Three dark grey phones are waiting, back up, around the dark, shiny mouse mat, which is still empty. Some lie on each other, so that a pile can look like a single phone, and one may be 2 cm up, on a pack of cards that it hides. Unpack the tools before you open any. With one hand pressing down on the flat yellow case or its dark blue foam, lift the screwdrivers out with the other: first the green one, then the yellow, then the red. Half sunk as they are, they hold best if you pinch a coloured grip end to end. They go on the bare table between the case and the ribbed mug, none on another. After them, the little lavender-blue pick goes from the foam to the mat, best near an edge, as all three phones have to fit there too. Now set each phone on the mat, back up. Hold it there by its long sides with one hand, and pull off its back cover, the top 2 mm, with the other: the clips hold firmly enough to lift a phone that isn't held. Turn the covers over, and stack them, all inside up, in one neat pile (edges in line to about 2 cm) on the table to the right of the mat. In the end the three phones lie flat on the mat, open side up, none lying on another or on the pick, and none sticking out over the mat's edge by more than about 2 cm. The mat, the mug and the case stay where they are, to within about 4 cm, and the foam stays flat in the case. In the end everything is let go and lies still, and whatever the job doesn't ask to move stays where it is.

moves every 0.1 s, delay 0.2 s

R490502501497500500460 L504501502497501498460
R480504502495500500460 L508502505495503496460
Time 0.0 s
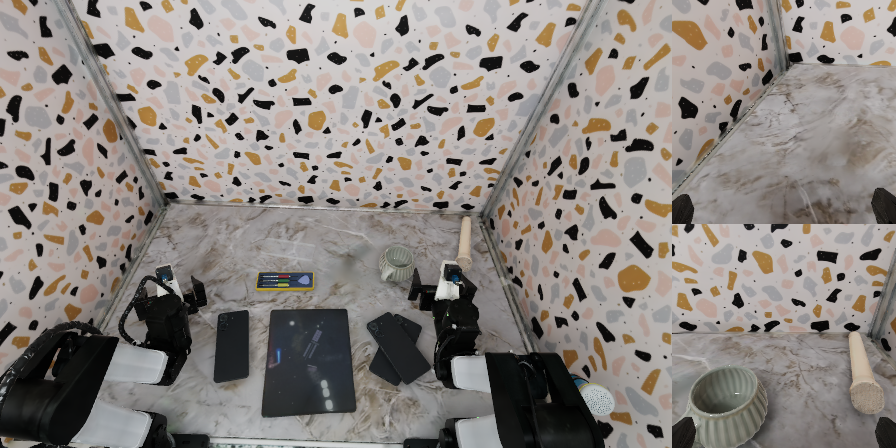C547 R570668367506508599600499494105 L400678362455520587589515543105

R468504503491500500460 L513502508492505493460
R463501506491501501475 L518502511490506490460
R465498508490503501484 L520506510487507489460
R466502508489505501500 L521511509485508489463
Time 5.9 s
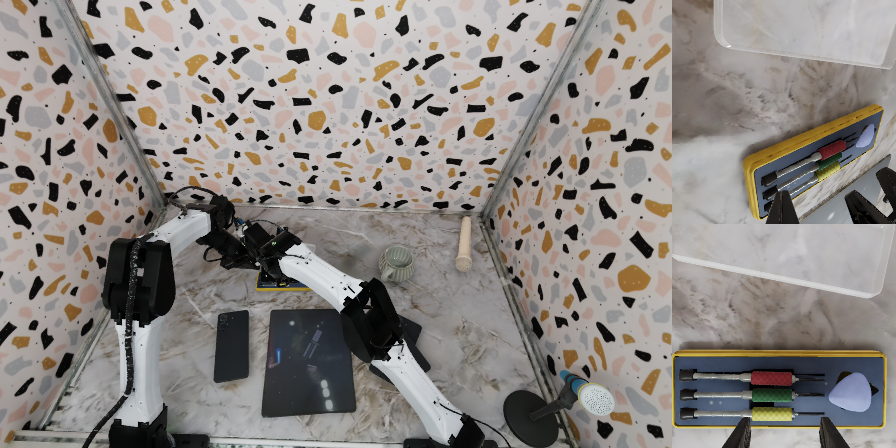C547 R471692378499590543600500502041 L450696387554584503584446503000

R493512505 L502510502
R492511504502501502500 L502511501
R495511503 L502511498
R497511502 L501512497
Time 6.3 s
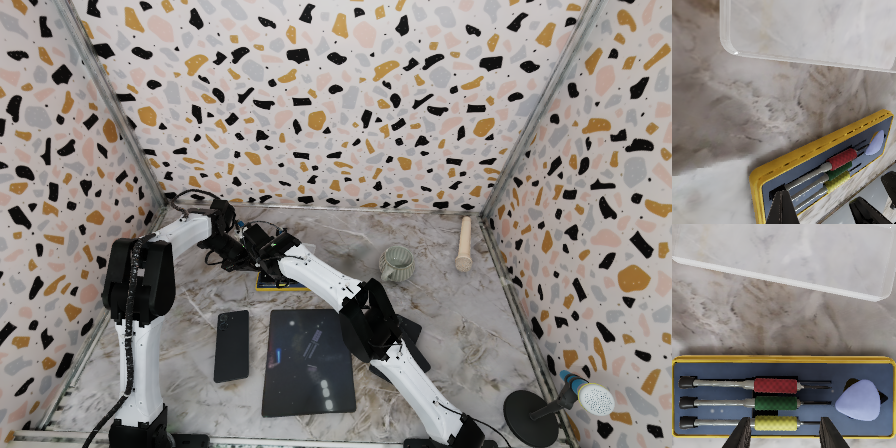C547 R470694379498590544600501502041 L450698387554584505584446502000

R498510500 L501513496498499501500
R498509500 L500514496497499502500
R499509499 L499514496497499502500
R499509499 L499513495497499503500
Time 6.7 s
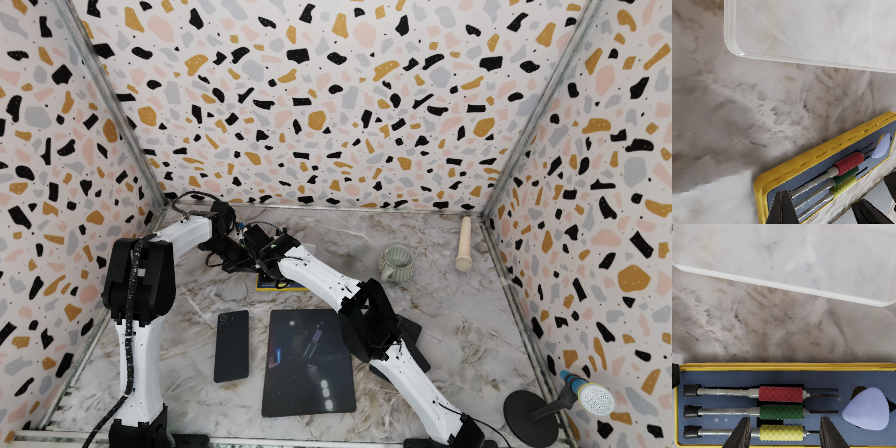C547 R469695380497589545600502501041 L450700387554584505584446501000

R499507499 L499510496498499503500
R499505499 L499509496498499503500
L499509496498499503500
R498497500 L499509496498499503500
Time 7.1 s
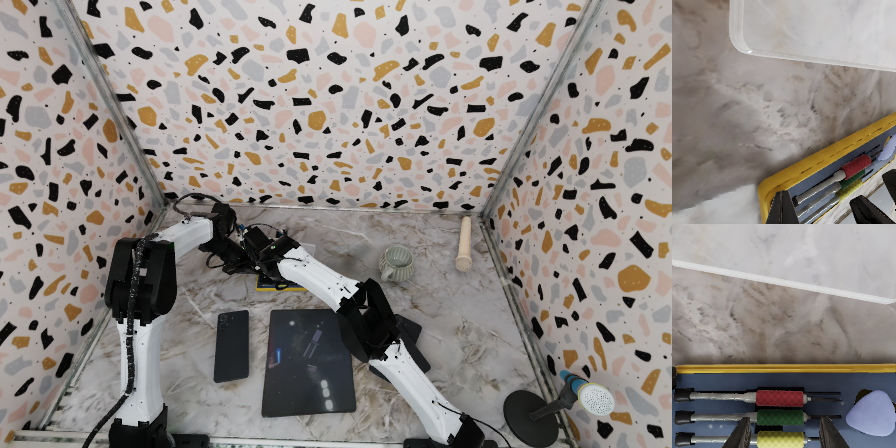C547 R469697380498589545600501501041 L450702387554584504584446502000

R498496500 L499509497498499503500
R498496500 L498509497499499503500
R498496500 L498509497499499503500
R499496500 L497509497498499503500
R499497500 L497509497499499503500
R500498500 L497509497499499503500
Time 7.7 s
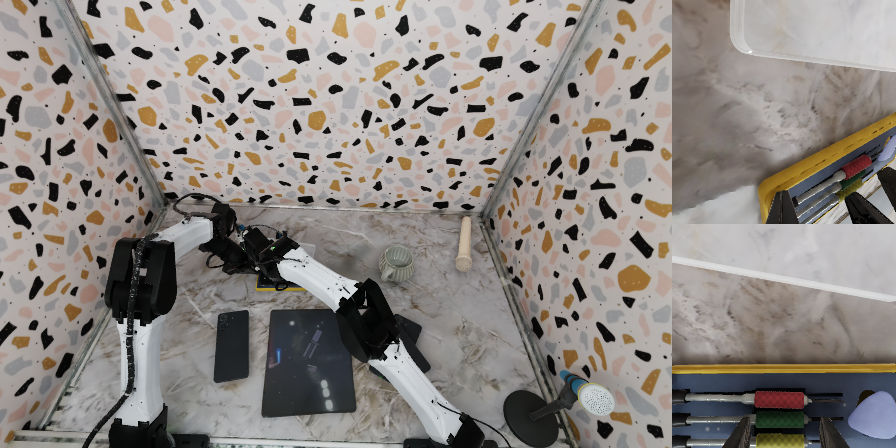C547 R469698380498590544600501501041 L450702387554584504584446502000

R500498500 L497509497499499503500
R500498500 L497509497499499503500
R500498500 L496509497499499503500
R500498500 L496509497499499503500
R500498500 L496509497499499503500
R500498500 L496509497499499503500
R500498500 L496509496499499504500
L496509496499499504500
R500498500 L496509497499499504500
R500498500 L496509497498500504500
L496509496498500504500
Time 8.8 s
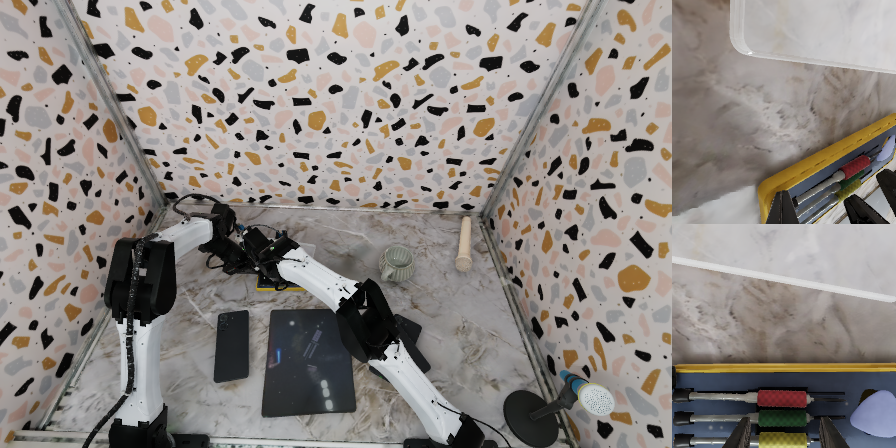C547 R469697380498590545600501501041 L451702387555583504583445503000

R500500500 L496508497498500504500
R499502500 L496508497499499504500
R499505500 L496508497499499504500
R499507500500499500500 L496509497499500504500
R499509499 L496509496498500504500
R500512499 L496509496498500504500
R501511498499499499500 L496508497498499504500
R500509498 L496508497499499504500
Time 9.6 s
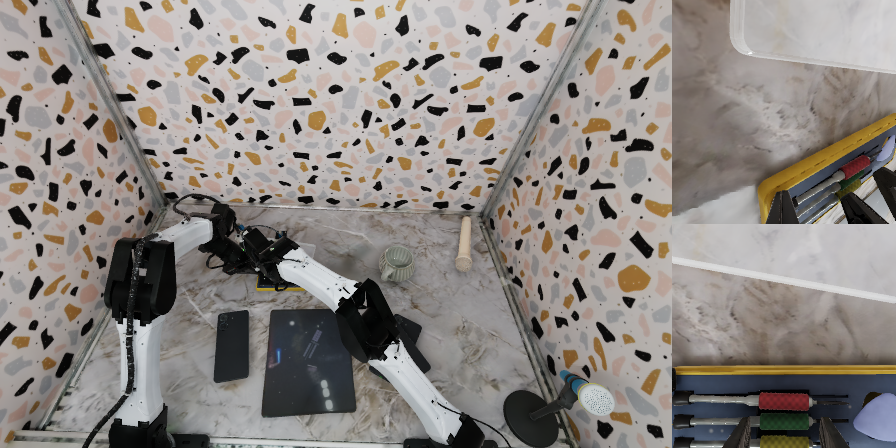C547 R469699380498589545600502501041 L451702387555583504583445503000

R500507499 L496508497499500504500
R500506498 L496509496498500504500
R501505498 L496509496498500504500
R501505498 L496509497498499504500
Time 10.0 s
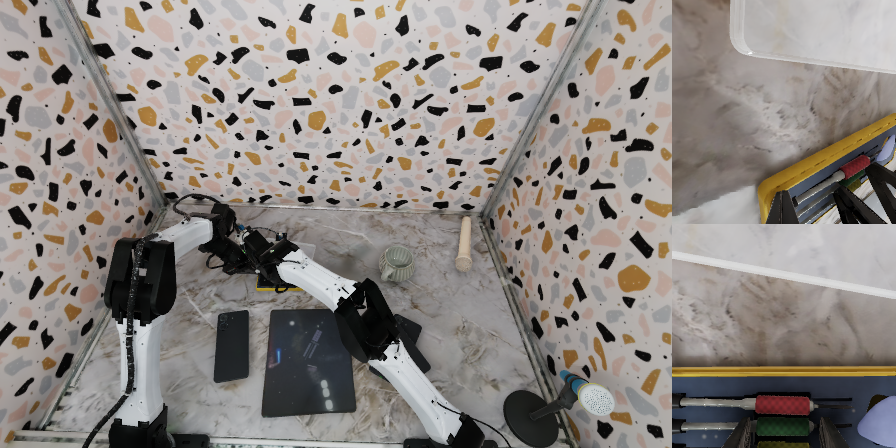C547 R469700380498589545600501501041 L451702387555583504583445503000

R501505498 L496509497498499504500
R501505498 L496508497499499504500
R502505498 L496508497499500504500
R502505497 L496508497498500504500
R502505497 L496509497498500504500
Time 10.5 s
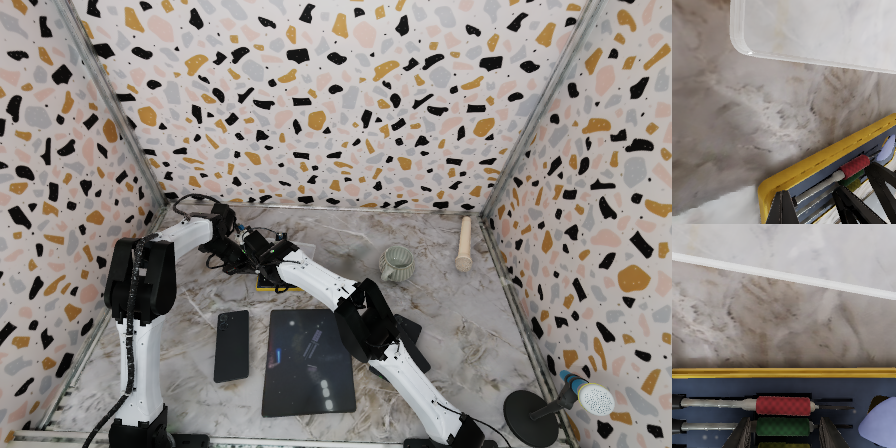C547 R469700380498589545600502501041 L451702387555583504583445503000

R501505497 L496509497498499504500
R502505497 L496508497499499504500
R502504497 L496508497499500504500
R502504498 L496509496498500504500
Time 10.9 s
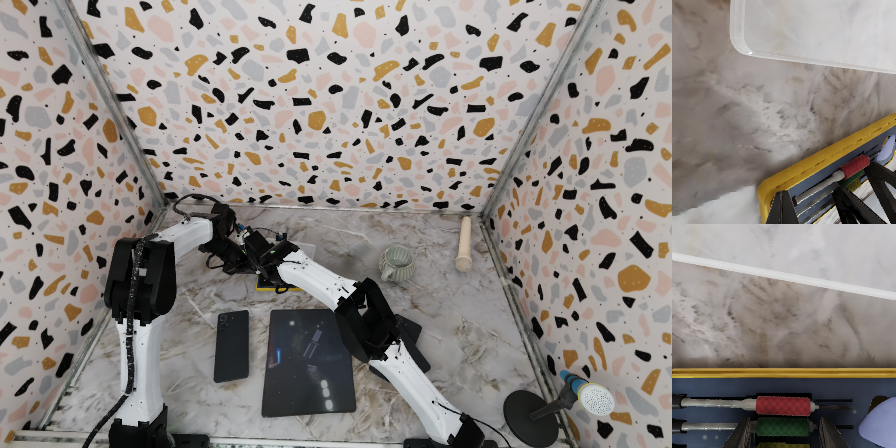C547 R469700380497589546600502502041 L451702387555583504583445503000

R501503497 L496509496498500504500
R501502497 L496508497498499504500
R501502497 L496509497499499504500
R501502497 L496509497499500504500
R501502497498500499482 L496509497498500504500
R501502497498500499482 L496508497498500504500
R502502497498500499491 L496509497498499504500
R502501499499500499494 L496508497499499504500
R501501499499500499494 L496508497499500504500
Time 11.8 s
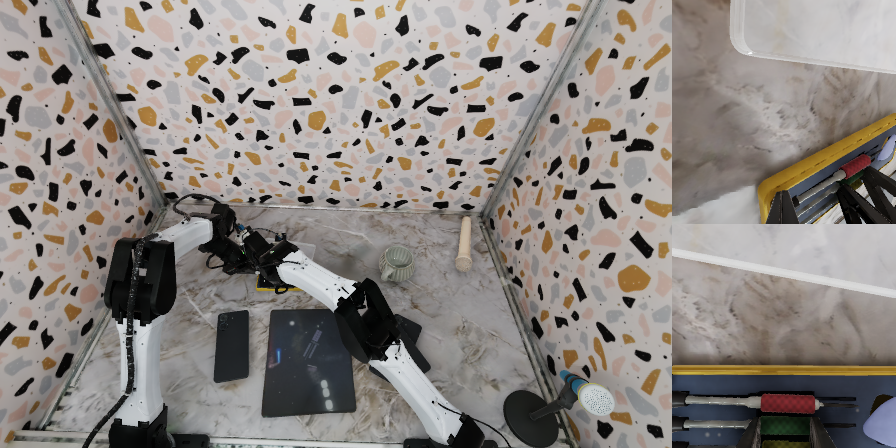C547 R469700380497589545600502502029 L451702387555583504583445503000

R501501499499500499494 L496509497498500504500
R500494500500501500504 L496509496498500504500
R499486501 L496509497498500504500
R499478501 L496508497499500504500
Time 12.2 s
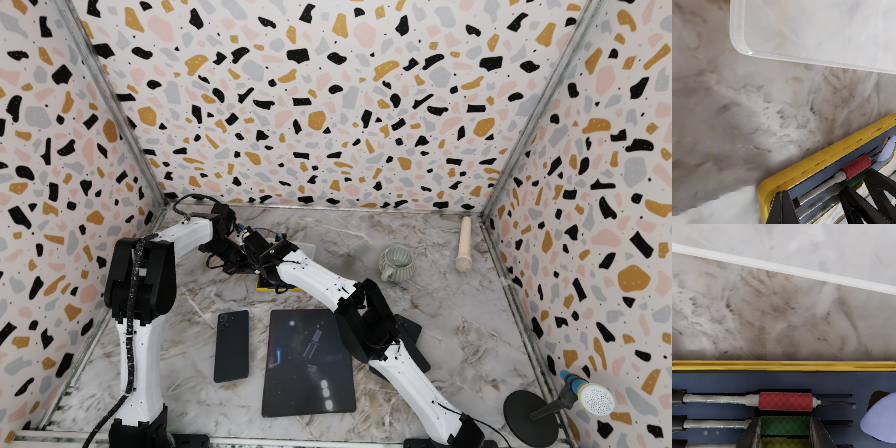C547 R469700379498590544600501502029 L451702387555583504583445503000

R498473502 L496508497499500504500
R497478503 L497508497499500503500
R497486503502500502500 L497508497499500503500
R497494503 L497508497498500503500
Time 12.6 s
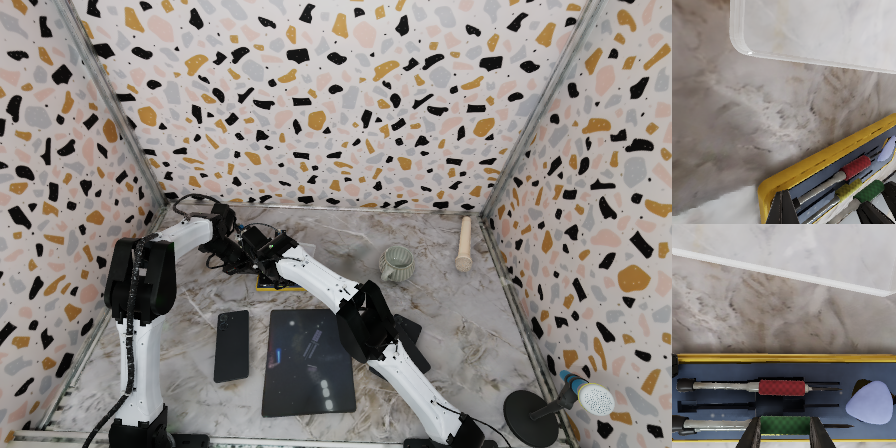C547 R469695379499590543600499502029 L451702387555583504583445503000

R496495504503500502500 L497508497498500503500
R494494506504501503500 L497508497498500503500
R493493507504501504500 L497507497499500503500
R493493507504501504500 L497507498499500503500
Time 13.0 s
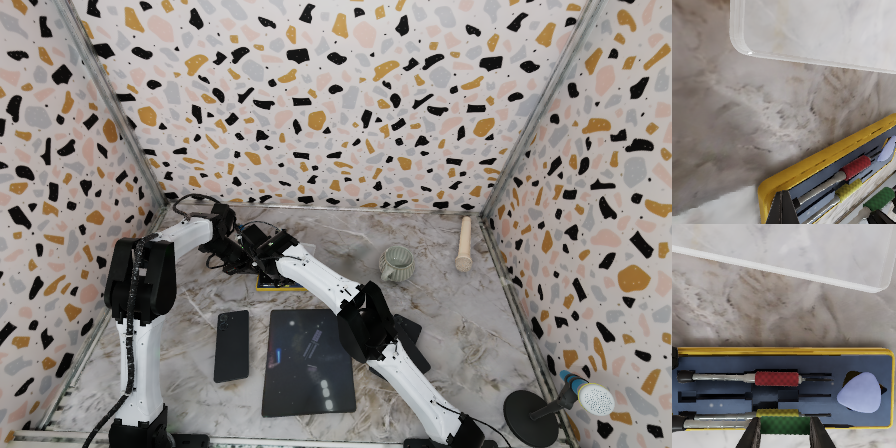C547 R470694378501591541600498502029 L451702387555583504583445503000

R494494506504501503500 L497508497499500503500
R495494505503500503500 L497507497499500503500
R497495504502500502500 L497508497498500503500
R499496502 L497508497498500503500
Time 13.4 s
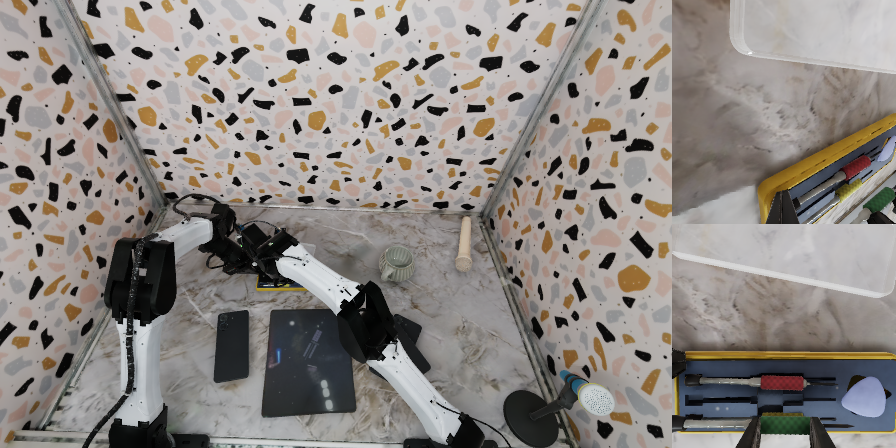C547 R469694379499590543600500502029 L451702387555583504583445503000

R500497501 L497508497498500503500
R501497501 L497508497499500503500
R501497501 L497508498499500503500
R501497500 L497508497499500503500
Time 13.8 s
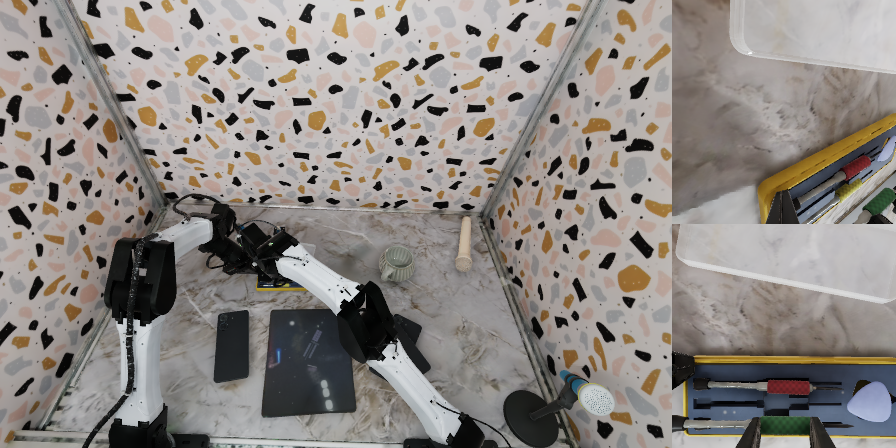C547 R469693379498590544600501502029 L451702387555583504583445503000

R501497500 L497508497498500503500
R501497501 L497508497498500503500
R501498500 L497508497498500503500
R501497500 L497508497499500503500
R501498500 L497507498499500503500
R501498500 L497508497499500503500
R510498504 L497508497499500503500
R520498507 L497508497498500503500
R532497510501499500500 L497508497498500503500
R538490518502499502500 L497508497498500503500
R538486523504498504500 L497508497499500503500
R535487524504497505500 L497507498499500503500
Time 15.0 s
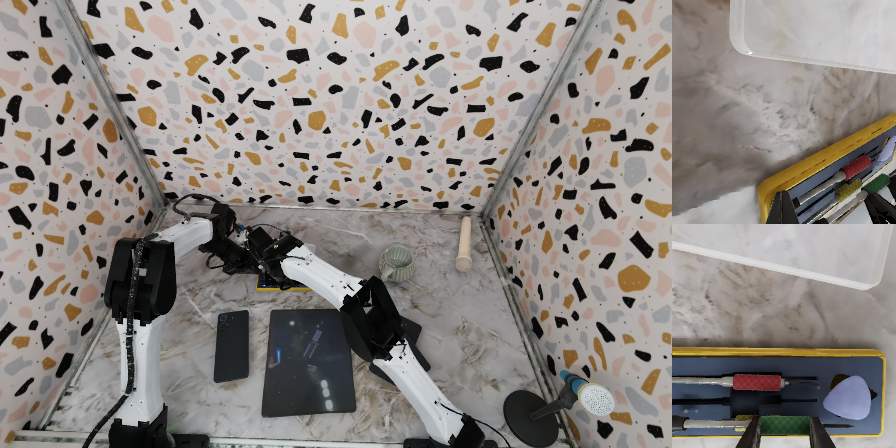C547 R476696378502591541600497503029 L451702387555583504583445503000

R534492520503496505500 L497508497499500503500
R532496517502495504500 L497508497498500503500
R533497517501495504500 L497508497498500503500
R534495517501494504500 L497508497498500503500
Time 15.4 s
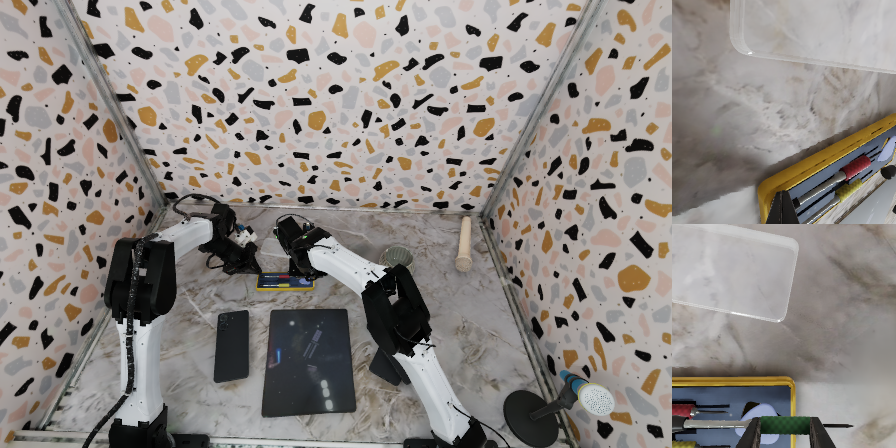C547 R490694384502590543600497502029 L451702387555583504583445503000

R534494517502494504500 L497508497499500503500
R535495516502494504500 L497508498499500503500
R535496516502494504500 L497507497499500503500
R528497514502495504500 L497508497498500503500
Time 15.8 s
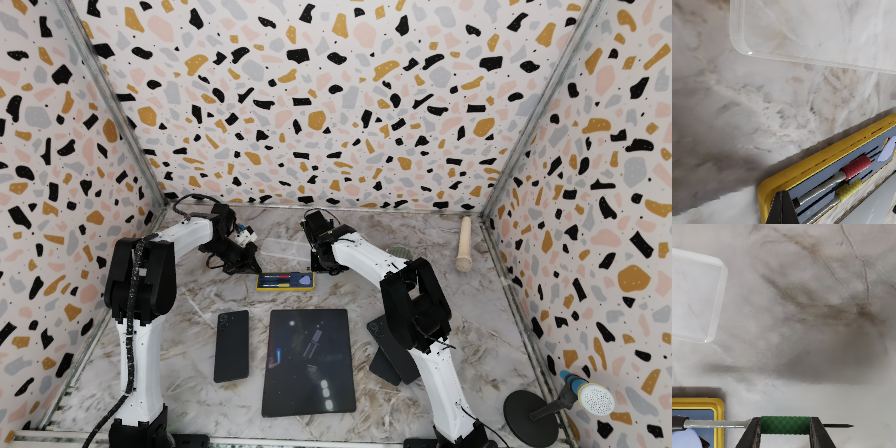C547 R504694389500590543600498504029 L451702387555583504583445503000

R518504510501495503500 L497508497498500503500
R509510506501495503500 L497508497498500503500
R502515503501496503500 L497508497499500503500
R497518501501496503500 L497508498499500503500
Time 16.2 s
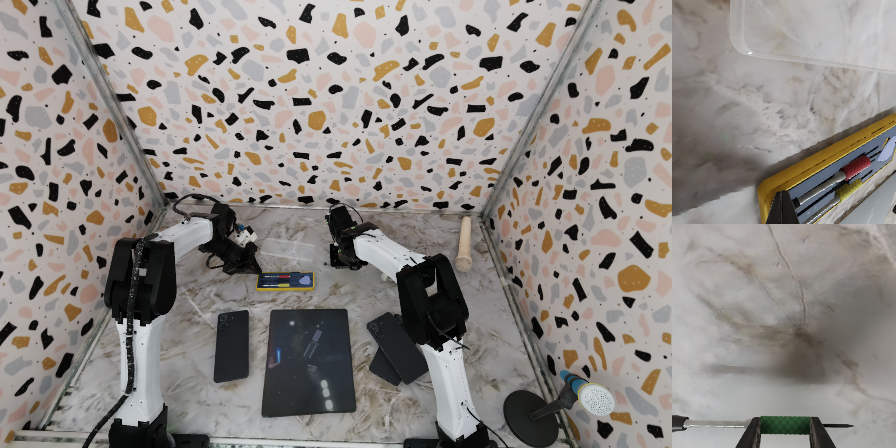C547 R515695393499590543600498505029 L451702387555583504583445503000

R495514502501497503500 L497508497499500503500
R495512502501498503500 L497508497498500503500
R496510501500498503500 L497508497498499503500
R497511499499498502500 L497508497498500503500
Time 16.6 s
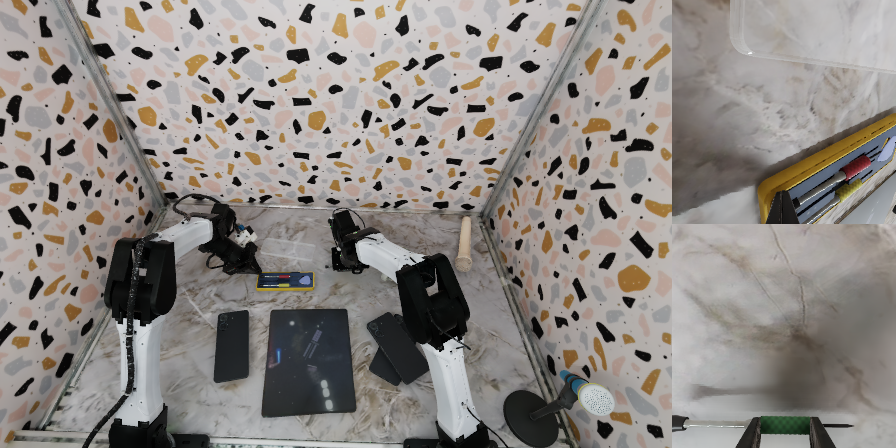C547 R516698394498589545600499507029 L451702387555583504583445503000

R498510498498498502514 L497508497499500503500
R498510498498499502512 L497508497499500503500
R498510498498499502507 L497508497499500503500
R498510497498499502500 L497508497498500503500
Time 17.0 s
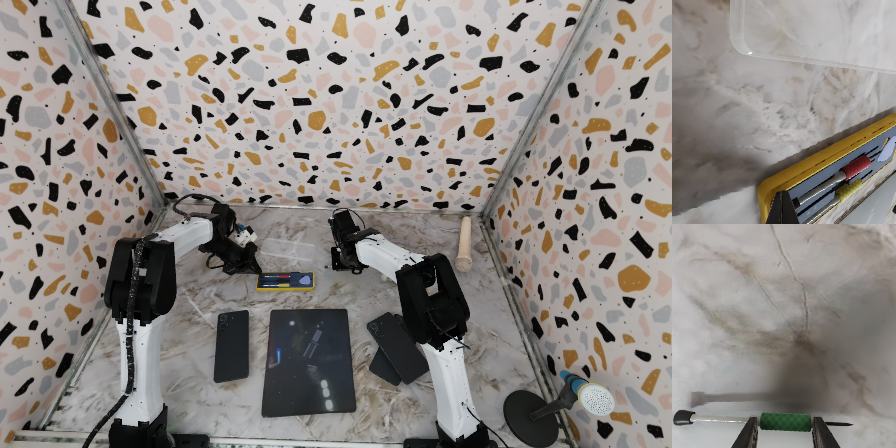C547 R515698394497589546600499508037 L451702387555583504583445503000

R498510497 L497508496498500503500
R499508498 L497508497498500503500
R499496499 L497508497499500503500
R500485499 L497508497499500503500
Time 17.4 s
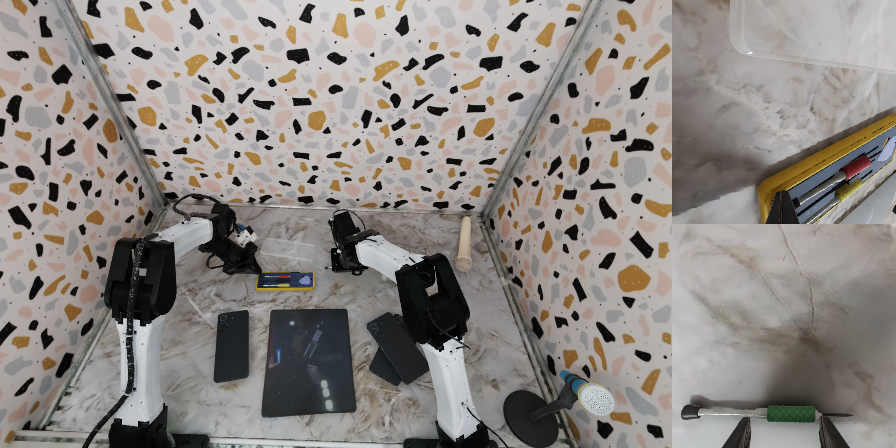C547 R515700394495589545600501509041 L451702387555583504583445503000

R490475495 L497508497499500503500
R479465492 L497508497498500503500
R468467489501502500500 L497508497498500503500
R460476483 L497508497498500503500
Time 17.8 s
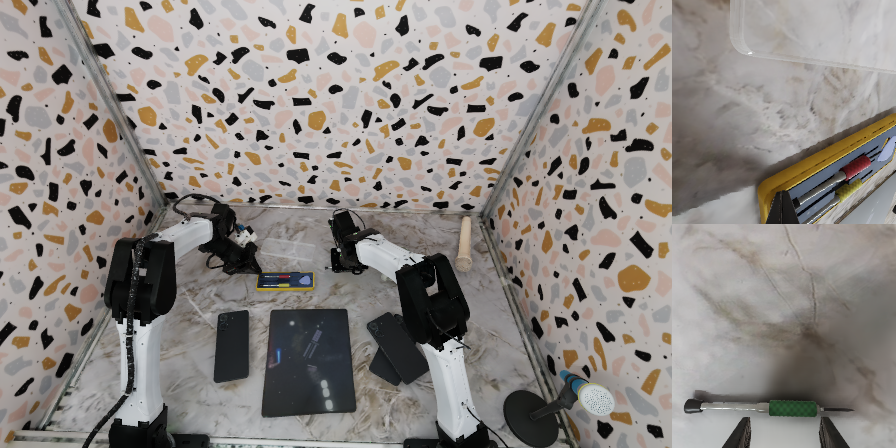C547 R514698393495590543600501509041 L451702387555583504583445503000

R461487479499504499500 L497508497499500503500
R465493480499505498500 L497508497499500503500
R467498483499507497500 L497508497499500503500
R469501483499507497500 L497508497498500503500
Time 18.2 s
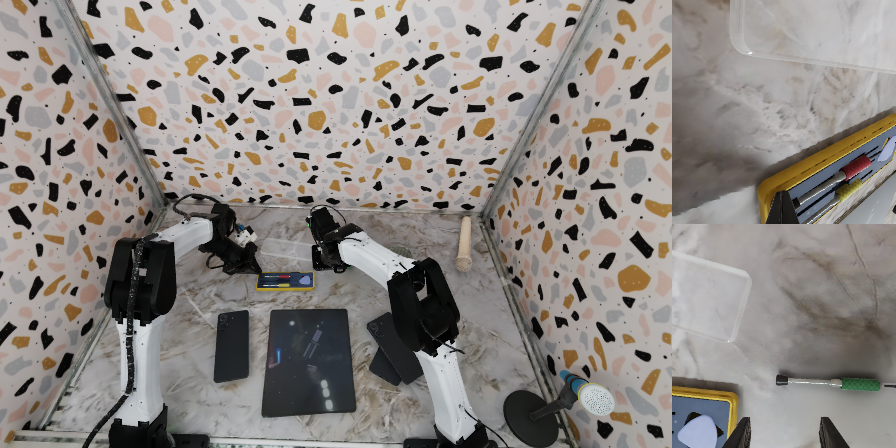C547 R499691389491589545599504511041 L451702387555583504583445503000

R468501482499507497500 L497508496498500503500
R467499482499507497500 L497508497498500503500
R468498484499507497500 L497508497499500503500
R470499484499507496500 L497508497499499503500
